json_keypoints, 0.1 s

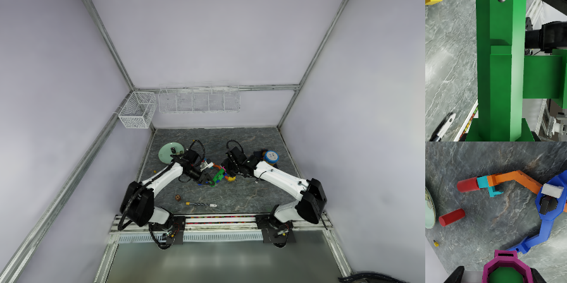R 269 -29 162, 38 42 -82, -54 -62 -57, 47. L 173 53 153, -31 -79 -53, -38 -41 83, 39. Camera -108 38 889, 62 0 -78, -2 -100 -1
{"right": {"points": [222.8, -79.8, 260.5, 286.7, -8.2, 181.2, 250.7, -49.5, 143.0]}, "left": {"points": [209.6, 147.8, 216.9, 161.8, 41.0, 177.1, 184.1, 65.3, 128.5]}}

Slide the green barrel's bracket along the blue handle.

{"right": {"points": [213.4, -72.7, 262.8, 262.6, -10.8, 171.8, 250.2, -25.1, 158.4]}, "left": {"points": [211.8, 146.6, 218.4, 172.8, 47.0, 162.9, 180.8, 55.1, 146.5]}}
